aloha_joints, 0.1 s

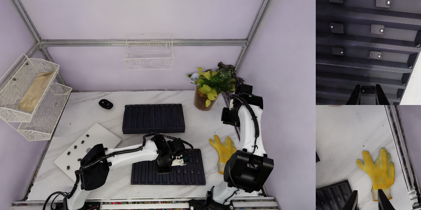R joints -19 92 94 -75 0 -1, 331 -410 212, 28 -9 -96, -30 -95 0, 27. L joints -67 123 102 -63 0 20, 173 -98 56, 4 -9 -100, -100 -6 -3, 17. Camera -121 -55 905, 63 -2 -77, -2 -100 0
[-1.170, 2.145, 1.777, -1.106, 0.002, 0.347, 0.18, -0.332, 1.612, 1.644, -1.300, -0.006, -0.017, 0.29]

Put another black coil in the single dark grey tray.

[-1.183, 2.201, 1.839, -1.153, -0.004, 0.414, 0.02, -0.332, 1.612, 1.644, -1.300, -0.006, -0.017, 0.29]
